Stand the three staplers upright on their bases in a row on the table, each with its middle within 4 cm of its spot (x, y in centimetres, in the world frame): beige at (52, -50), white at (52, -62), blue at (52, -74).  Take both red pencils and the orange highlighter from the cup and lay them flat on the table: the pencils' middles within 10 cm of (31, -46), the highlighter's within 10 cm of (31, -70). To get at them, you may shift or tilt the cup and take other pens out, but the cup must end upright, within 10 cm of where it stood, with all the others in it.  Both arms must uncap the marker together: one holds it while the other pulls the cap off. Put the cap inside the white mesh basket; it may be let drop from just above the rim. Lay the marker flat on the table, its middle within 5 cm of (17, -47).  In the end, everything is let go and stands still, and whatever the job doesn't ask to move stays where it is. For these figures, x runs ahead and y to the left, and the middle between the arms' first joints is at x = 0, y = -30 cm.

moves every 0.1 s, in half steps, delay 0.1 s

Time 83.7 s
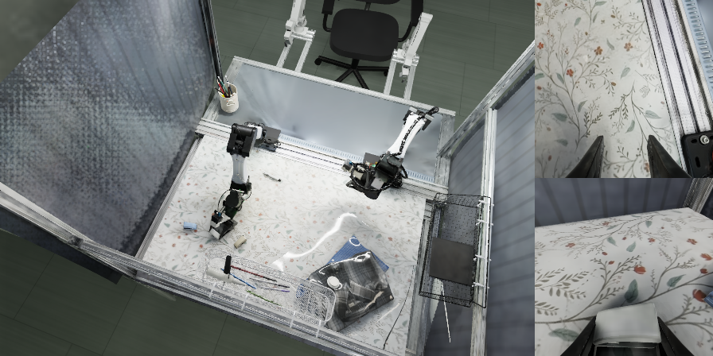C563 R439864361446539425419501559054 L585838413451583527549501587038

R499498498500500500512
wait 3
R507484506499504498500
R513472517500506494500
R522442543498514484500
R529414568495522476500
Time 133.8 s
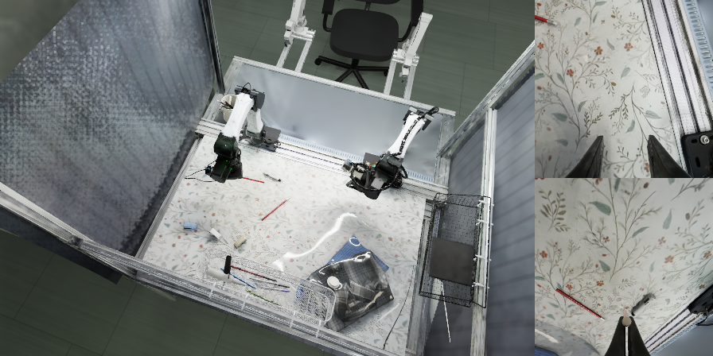C563 R465831415514599505493496600004 L585838413450583527548501587038

R538560441494506472500
R533550456496504478500
R529560468499504479500
R525568476497504480500
R523574481499504481500
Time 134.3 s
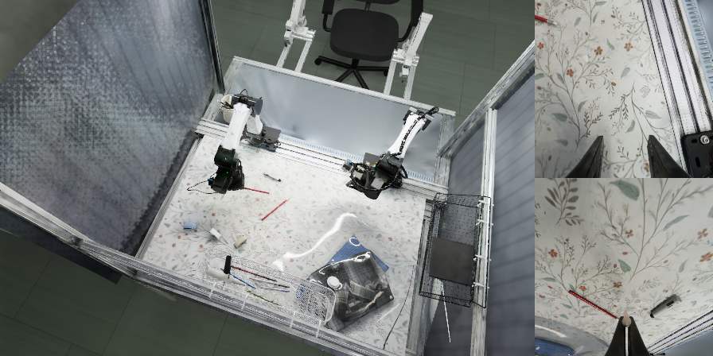C563 R468840407522598501497499600004 L585838413450583527548501587038

R516574486500502483500
R508568486497502486500
R503562490498502488500
R502560495498500488500
R503544497498500488500
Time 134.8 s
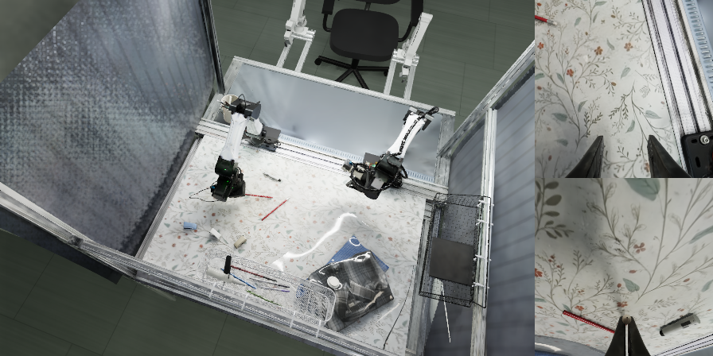C563 R469854405526596501499499600004 L585838413450583527548501587038

R503536497498500488500
R504532499498498490500
R504532499498498490500
R503532501499498492500
R503530501501498491500
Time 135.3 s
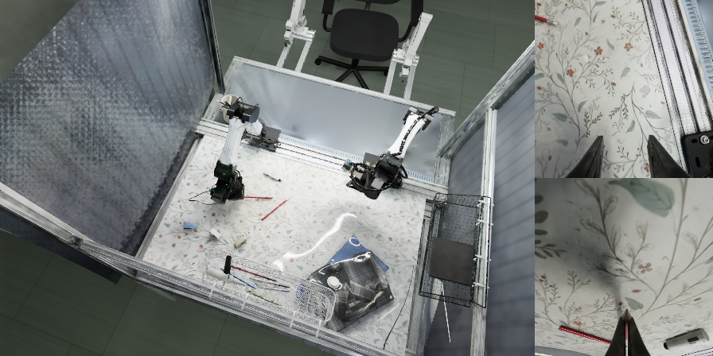C563 R468859404528596500499500600004 L585838413450583527548501587038

R503530501501500491500
R501530502501500491500
R501528504499500492500
R503522503499500492500
R503516503500500494500
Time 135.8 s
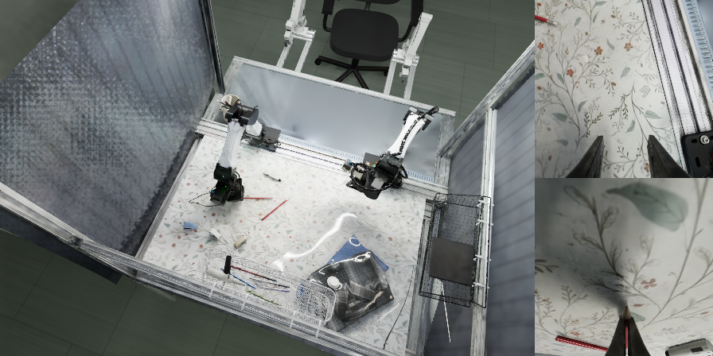C563 R467863404528596500499500600004 L585838413450583527548501587038

R503512503500500494500
R503512503502500493500
R505512507502500493500
R505510509504500492500
R505508509502498493500
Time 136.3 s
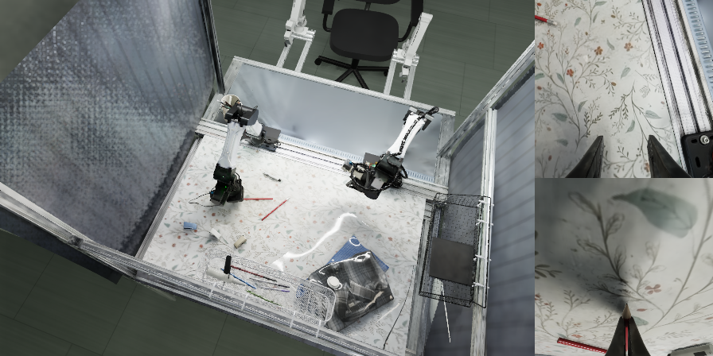C563 R467864404529596499499501600004 L585838413450583527548501587038

R507506506502498495500
R507504506
R504500505
R504500505
R504500505
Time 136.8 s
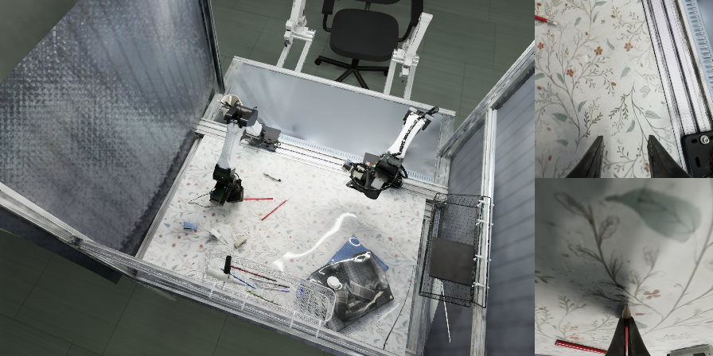C563 R467865404530595500499501600004 L585838413450583527548501587038

R504500505
R504500505
R504500505
R504500505
R504500505
R504500505
R503500503
R503500503
R503500503
R503500503
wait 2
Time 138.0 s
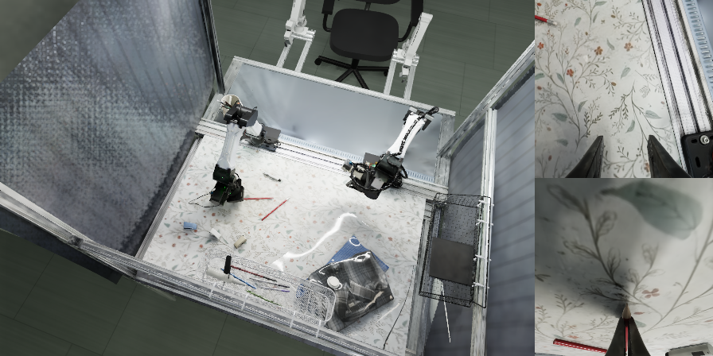C563 R468865404531595500499500600004 L585838413450583527548501587038

hold
hold
hold
R497500499500500500524
R497500499500500500523
R497500497498500501514
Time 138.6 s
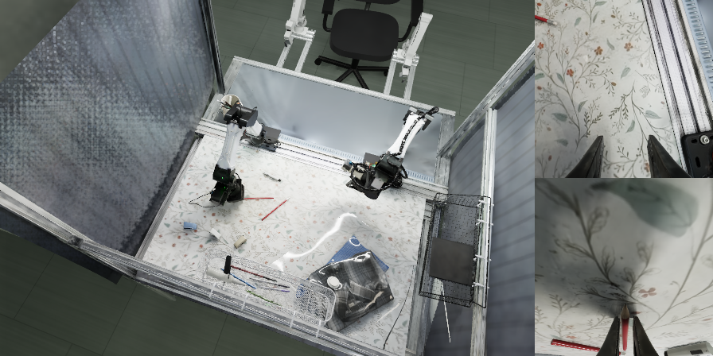C563 R468865405532595502499499600020 L585838413450583527548501587038

R495498493
R495496491
R495498491
R493482494495506504500
R490466497496512506500
R484434510498526507495
R479404523499538509495
R473392548504548511494
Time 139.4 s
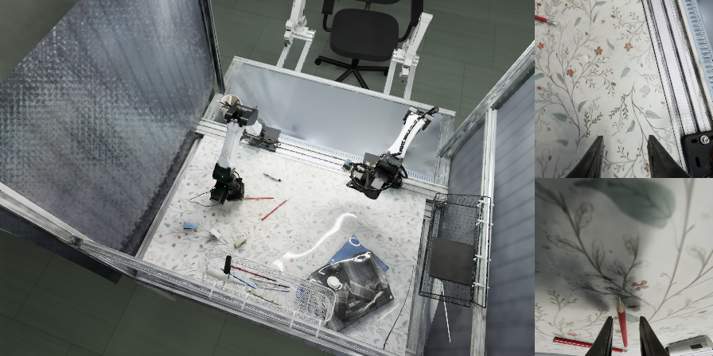C563 R468862406532595500504498600024 L585838413450583527548501587038

R472398570508554510495
R475424588512554509500
R479450599515552507500
R485468587517542506500
R484474585515540507500
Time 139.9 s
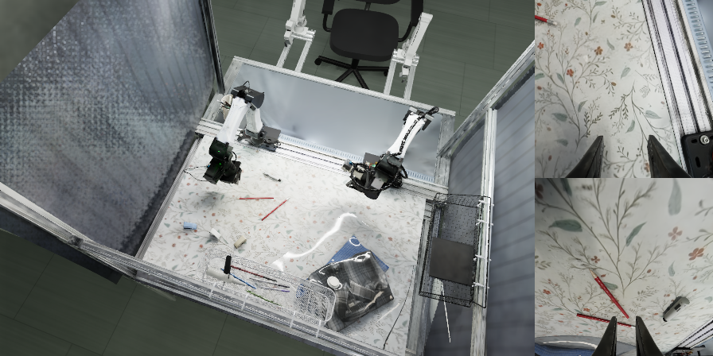C563 R463846419527596493535497594018 L585838413450583527548501587038

R480478586514542508500
R482480579512538509500
R481478582512538509500
R479476582512540510500
R482482573512534509500
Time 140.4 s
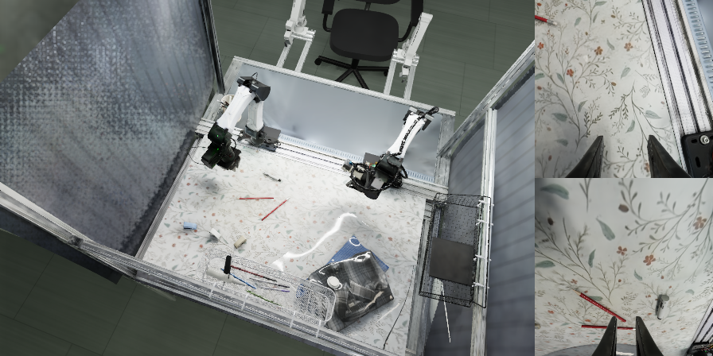C563 R460843433523597493557492582018 L585838413450583527548501587038

R483476576512538510500
R483474581514542510500
R484478568514534508500
R486472573514536510500
R486470578515538512500
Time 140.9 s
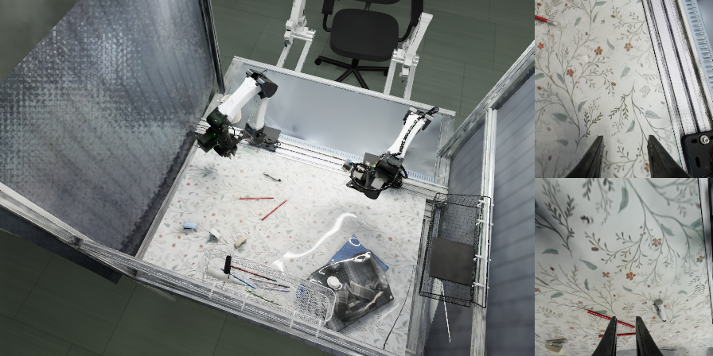C563 R456839446518598493576491565018 L585838413450583527548501587038

R488472566512532510500
R493470573515534512500
R495468580517538511500
R493472569514534510500
R497470573515536512500
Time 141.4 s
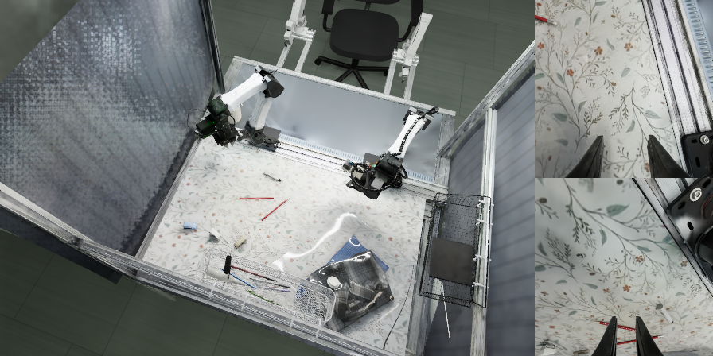C563 R454834458512599494589492544018 L585838413450583527548501587038

R499470579516538513500
R498468594517548517500
R502468599519550517500
R504472599521548516500
R504476597520548514500
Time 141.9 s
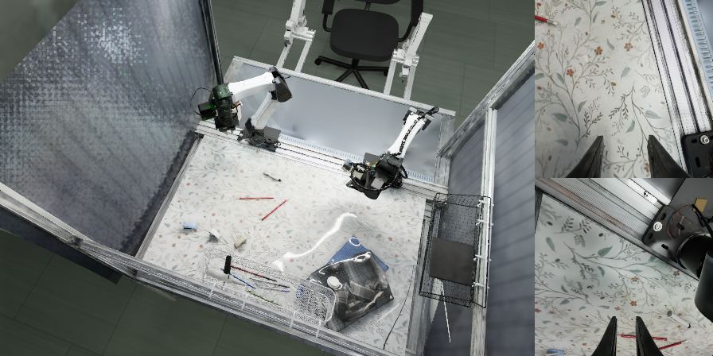C563 R454830473503600498599497515018 L585838413450583527548501587038

R501474596520546514500
R498468594522546513500
R494460594522542513500
R490454595522542513500
R494462570518528508500
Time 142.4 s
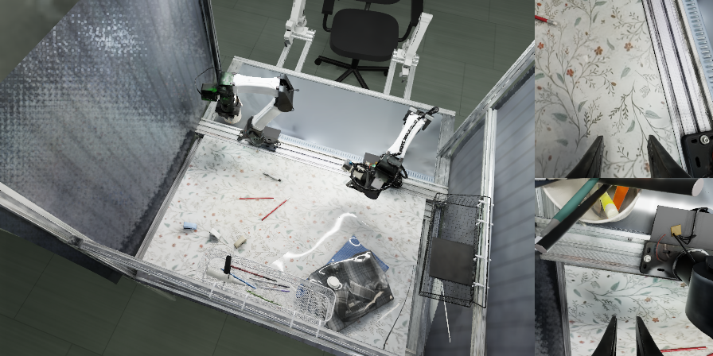C563 R453826490498600506598504478018 L585838413450583527548501587038

R496462570519526506500
R497460573518528504500
R498462569517528505500
R500458575518530504500
R502460580517532500500
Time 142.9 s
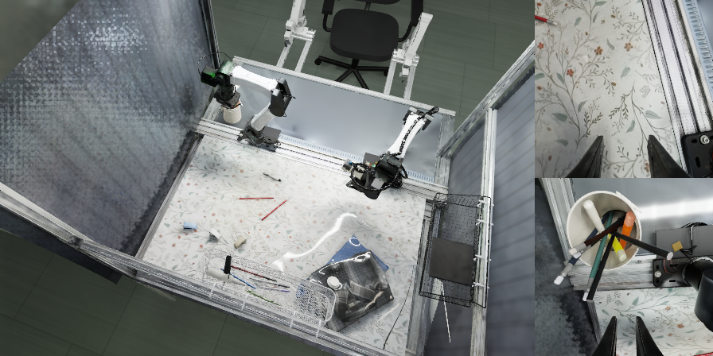C563 R452821503497599512590508457018 L585838413450583527548501587038

R503462571516528503500
R506470574515532499500
R508476574514534497500
R507478566514530497500
R507494555511530494500
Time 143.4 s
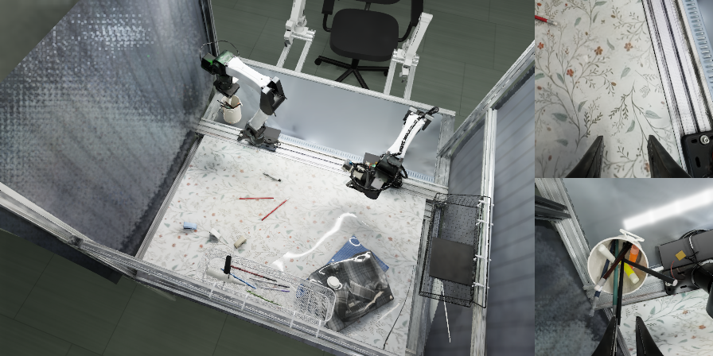C563 R453817515502599515578508438018 L585838413450583527548501587038

R508506546508528493500
R508510546508530493500
R506506538509524497500
R505506530511520496500
R506508523509516497500
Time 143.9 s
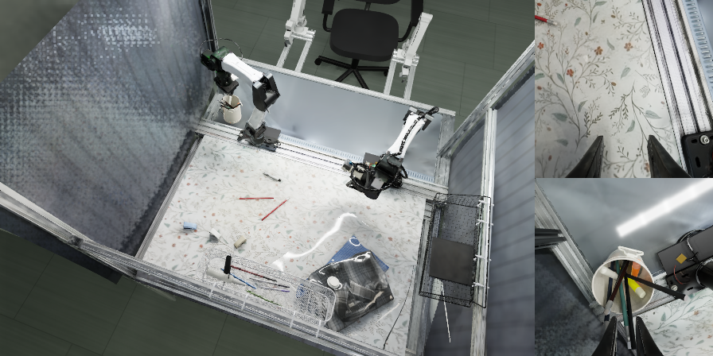C563 R454820521509599512568503427018 L585838413450583527548501587038

R509512520508516493500
R511514517506514493500
R509512518506514493500
R509512518506514493500
R509510518506512493500
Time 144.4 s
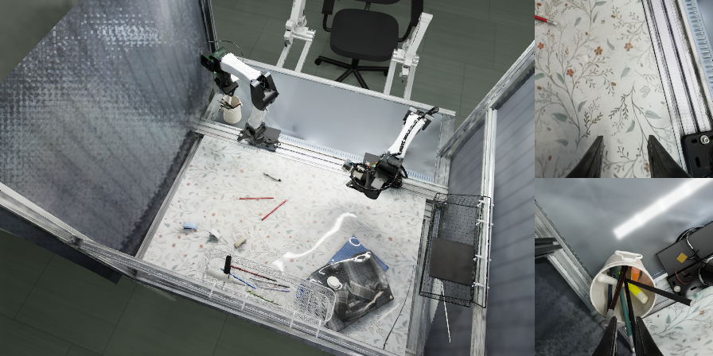C563 R454823522512599511563501423018 L585838413450583527548501587038

R508506516509510495500
R508500516509506497500
R508498516509504497500
R507496514509504497500
R509496514509504497500
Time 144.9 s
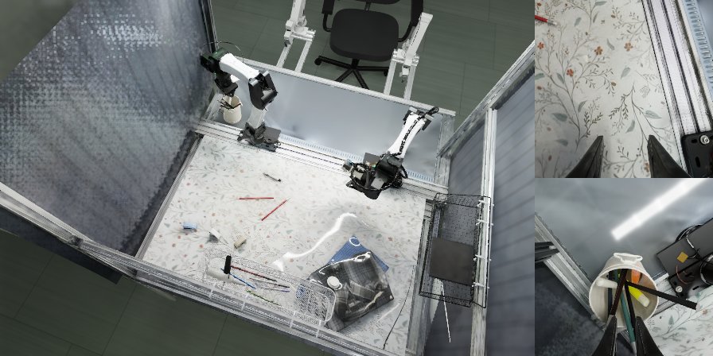C563 R454825522514599509560499420018 L585838413450583527548501587038

R509496514509504497500
R507496512508502497500
R505496509
R501496504
hold
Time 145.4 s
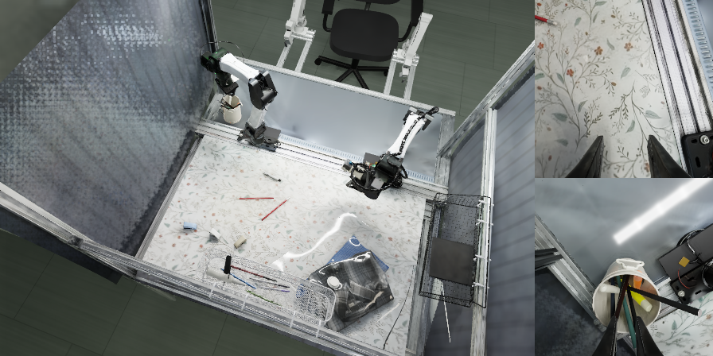C563 R455825524516598512559501419018 L585838413450583527548501587038

hold
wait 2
R501504497497504499500
R503510497495506498500
R503512497494508496500
R505518496492510495500
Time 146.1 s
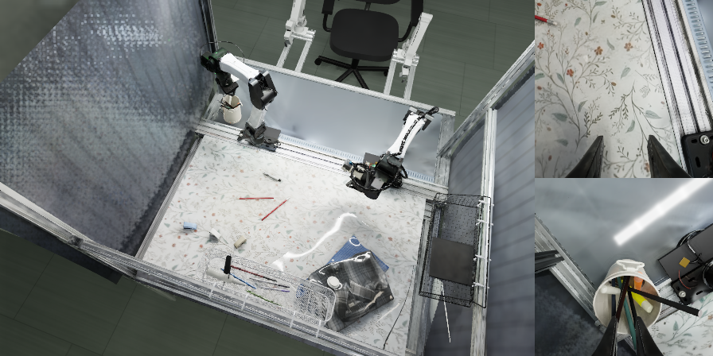C563 R455824524516598513558501418018 L585838413450583527548501587038

R507522495488512491500
R509526495488512490500
R508526493488512490500
R509526490488512490500
R509524490486512490500
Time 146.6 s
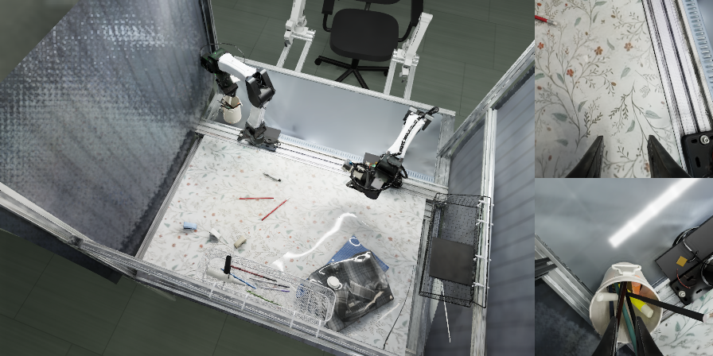C563 R456827524521597509553496415018 L585838413450583527548501587038

R509522490488512491500
R509522490486512492500
R509522488486512492500
R509524488486512490500
R508526486484512491500
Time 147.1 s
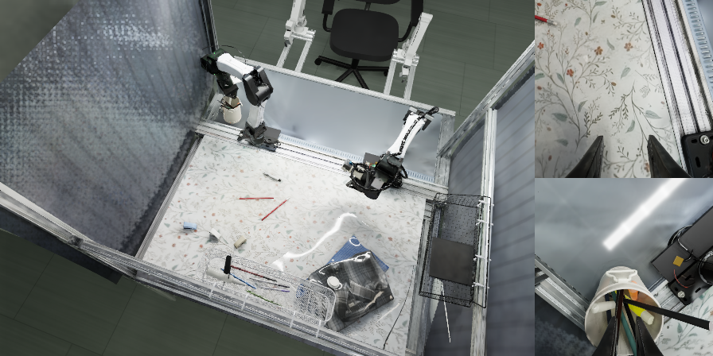C563 R457830525525597504547492412018 L585838413450583527548501587038

R508526486484512491500
R508526486484512491500
R505524485485512493500
R505524485485510495500
R503524486487510494500
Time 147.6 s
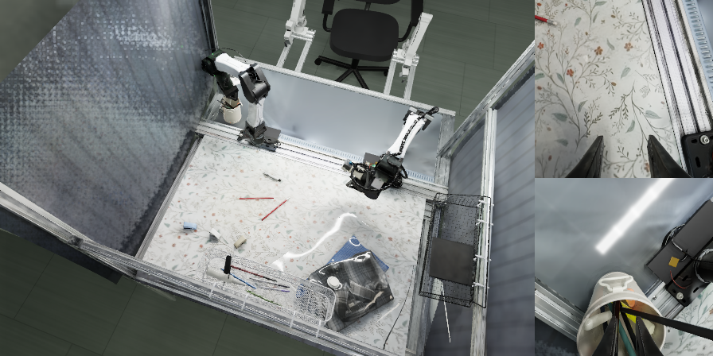C563 R459834524530595498541485410018 L585838413450583527548501587038

R503526486488510496500
R502526487488508496500
R502526487488508496500
R500526489489506498500
R500528489489506498500
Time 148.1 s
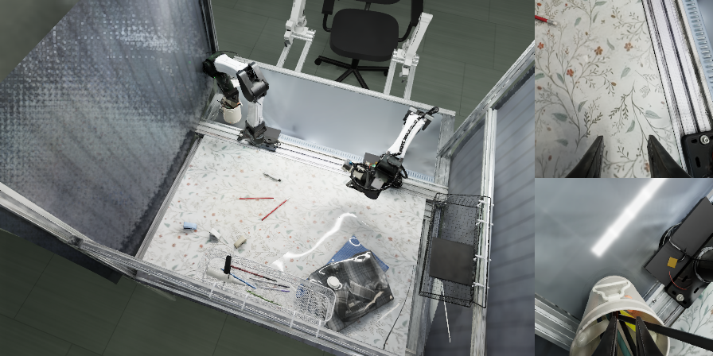C563 R460837524533594495537482409018 L585838413450583527548501587038

R500528489489504500500
R500528487489504500500
R498528488492504501500
R498528488492502501500
R498528490491502499500
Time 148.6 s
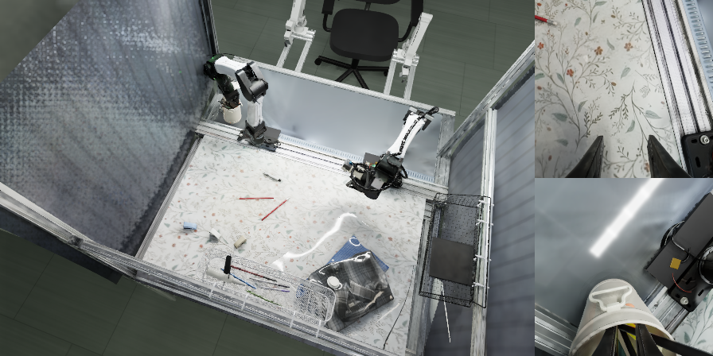C563 R460841524533594494536481408018 L585838413450583527548501587038

R498524490491502499500
R498524490491502499500
R500524489491502499500
R500522489491502499500
R500516489491502499500
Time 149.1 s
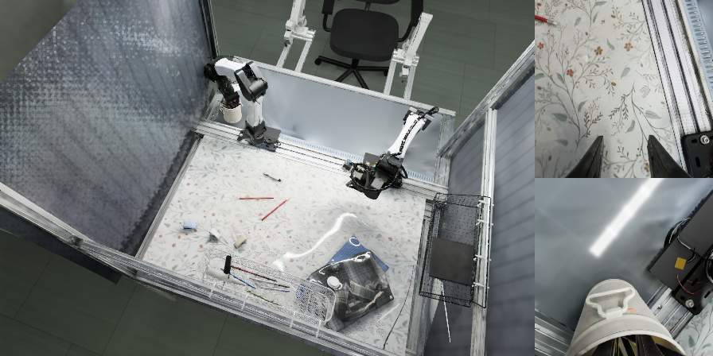C563 R460844523533594494536481408018 L585838413450583527548501587038

R500514489491502499500
R500514489491502499500
R502514489491502499500
R502512489491502499495
R500512489491502499495
R501510491491502499494
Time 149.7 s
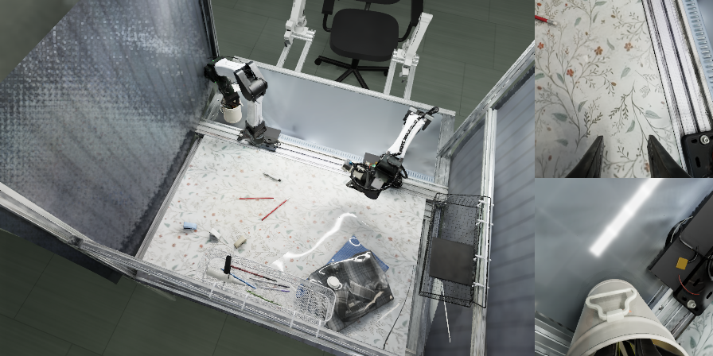C563 R460845523533594493535481408014 L585838413450583527548501587038

R501504491494502500495
R502502493496500499495
R502500493496500499495
R502500493497500499495
R502500495497500499495
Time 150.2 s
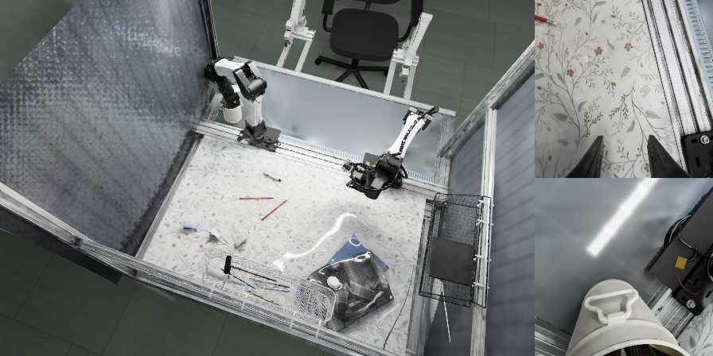C563 R460846523533594491535479409010 L585838413450583527548501587038

R501500496497500499507
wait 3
R499496498502496499500
R499492498506490498500
R498482501515480494500
R499472503523468494500
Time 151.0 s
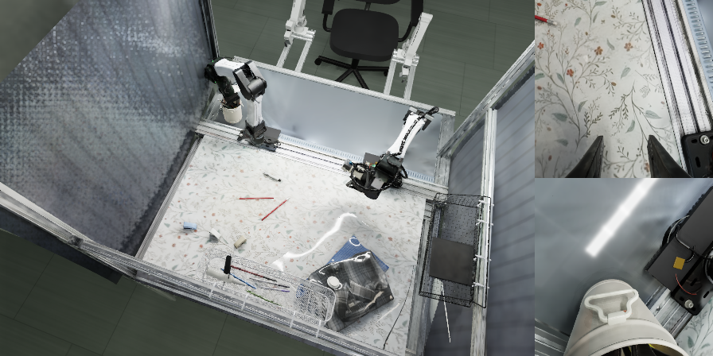C563 R460846523534594491535479409010 L585838413450583527548501587038

R498462505531460491500
R498452513537456491500
R502442523540456492500
R508436529540456492500
R518424536535460498500
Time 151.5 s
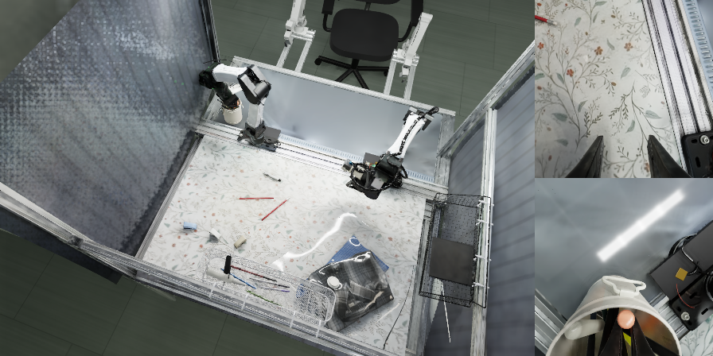C563 R458842521536593512555489417009 L585838413450583527548501587038

R525414538530460500500
R528398543524462502500
R531384548523462504500
R532368552523462504500
R535362549521460505500
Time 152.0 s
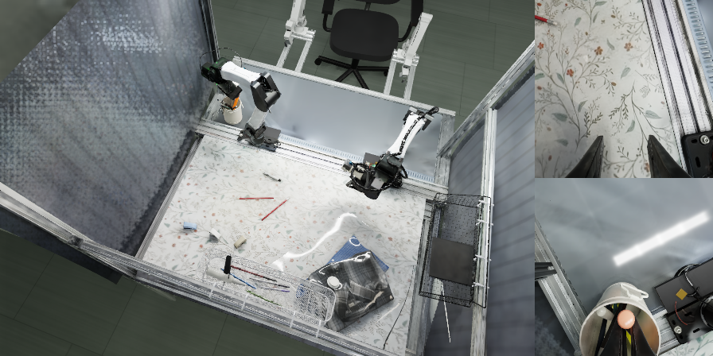C563 R461828526527592529570501429009 L585838413450583527548501587038

R529362534519458506500
R523366517517456506500
R503392486513452512500
R489412464509450518500
R480448439503448520500
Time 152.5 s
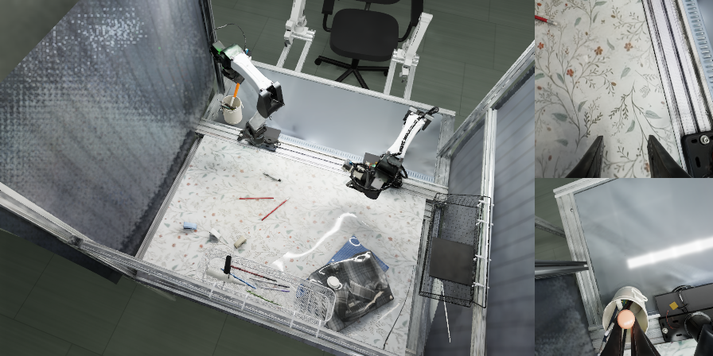C563 R465806530513591540584512446009 L585838413450583527548501587038

R473468427502446523500
R473498420498448518500
R478520423496452512500
R480528433495460508500
R475530439494466507500
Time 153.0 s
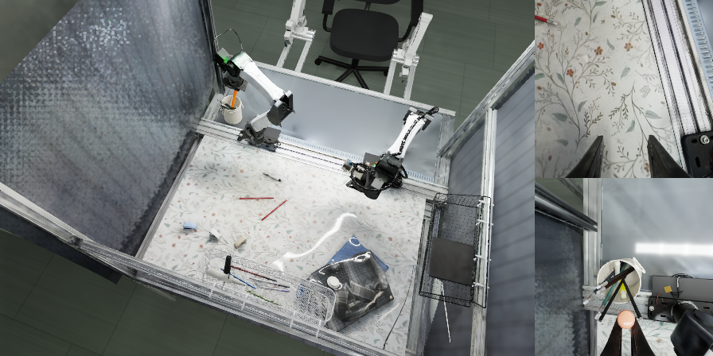C563 R462807515493594535595517474009 L585838413450583527548501587038

R472530440492472507500
R471534438489474506500
R479518461495486508500
R474514458495488508500
R467512450493488509500
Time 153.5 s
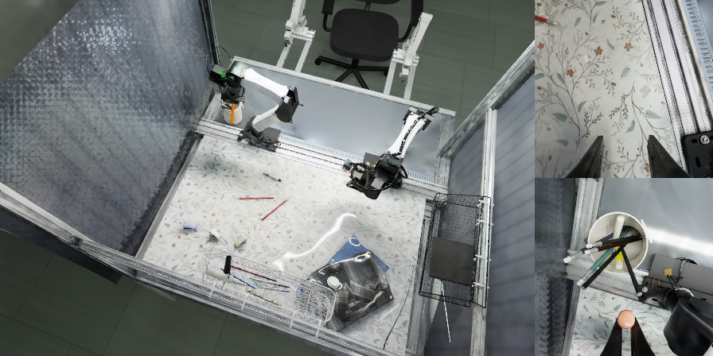C563 R458816503490597523599512493009 L585838413450583527548501587038

R458518437488482507500
R456520431485486506500
R453518430482488504500
R449516425481488507500
R459506447486494509500
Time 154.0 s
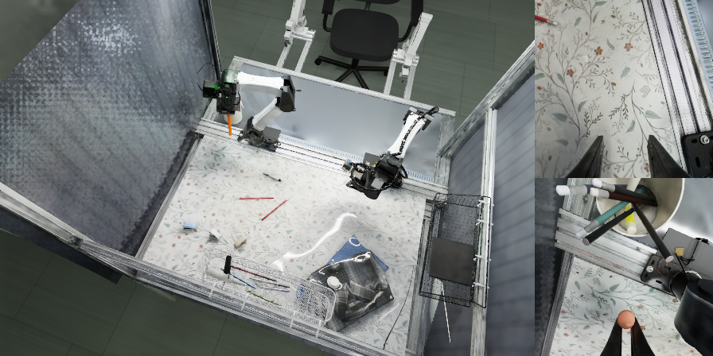C563 R453822491492599512600507506009 L585838413450583527548501587038

R462506442486494509500
R461510435486490507500
R460516421483486506500
R465512438486490507500
R463512435484490508500
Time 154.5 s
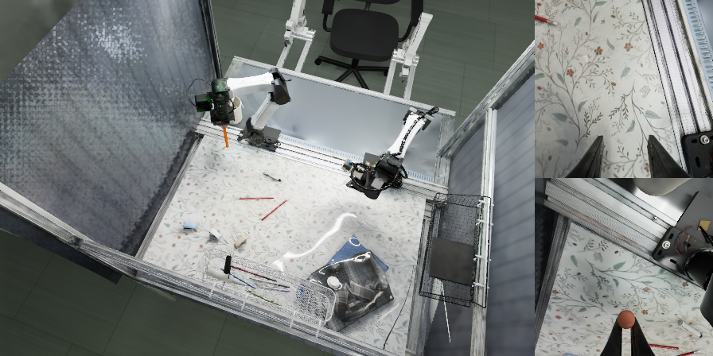C563 R447828476498600501599502516009 L585838413450583527548501587038

R463512428484488508500
R463518416481482505500
R466512431483488506500
R465510428484488508500
R465508421482486509500
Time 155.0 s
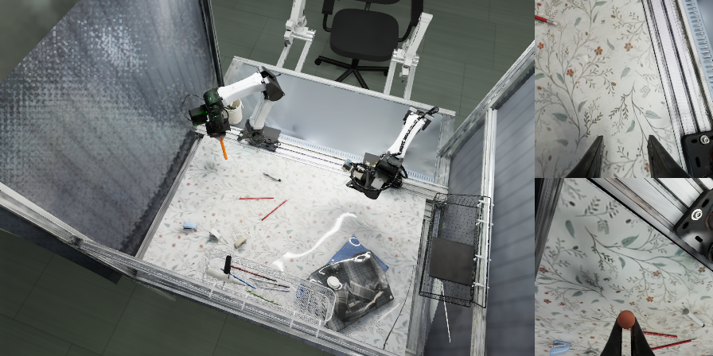C563 R443833464504600492597499525009 L585838413450583527548501587038

R463510409481484507500
R464504426484488508500
R461502423482488509500
R458502415480488509500
R455504401478484510500
